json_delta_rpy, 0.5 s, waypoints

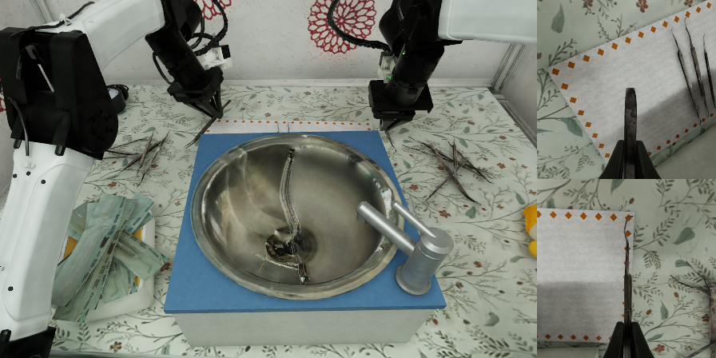R 471 -202 87, 29 0 -96, 0 -100 0, 7. L 507 147 89, 10 -35 -93, -44 -85 28, 9. Camera -71 13 486, 70 3 -72, 3 -100 -2

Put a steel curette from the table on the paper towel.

{"right": {"position": {"x": 16.0, "y": 11.2, "z": -24.2}, "rotation": {"roll": -0.3, "pitch": -2.2, "yaw": -2.5}, "grip": 0.00}, "left": {"position": {"x": 16.8, "y": -74.7, "z": -3.2}, "rotation": {"roll": -5.7, "pitch": 3.0, "yaw": 19.3}, "grip": 0.00}}
